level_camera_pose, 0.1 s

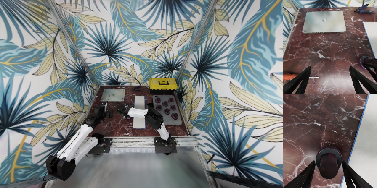R -134 850 366, -9 93 36, 96 -1 27, 65. L -328 747 355, 0 73 69, 100 0 0, 92. Camera 888, 1 79 62, 100 -2 0
R466712341491593536596499527065 L418687339500573569600500500092

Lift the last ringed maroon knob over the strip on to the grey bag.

R466712341491593536596499527037 L418687339500573568600500500093
